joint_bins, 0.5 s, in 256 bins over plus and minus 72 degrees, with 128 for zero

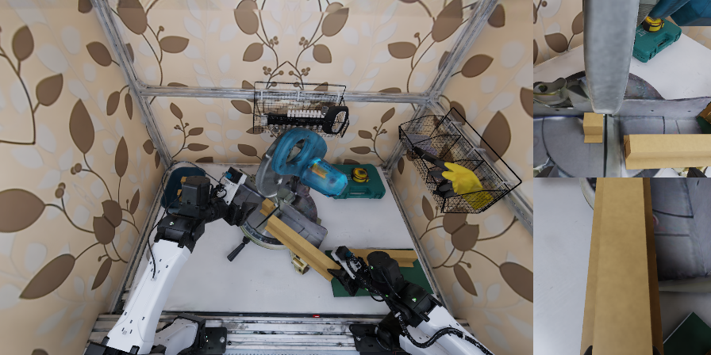R joints 33 33 24 -29 -12 -10, 178 -144 133, 52 60 -61, 76 -65 1, 30. L joints -13 68 73 -38 31 11, 314 144 331, 59 -67 -46, -71 -70 10, 75. Camera -92 96 909, 65 -2 -76, -1 -100 2

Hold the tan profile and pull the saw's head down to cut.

128 128 129 127 129 128 25 129 134 106 152 127 123 227
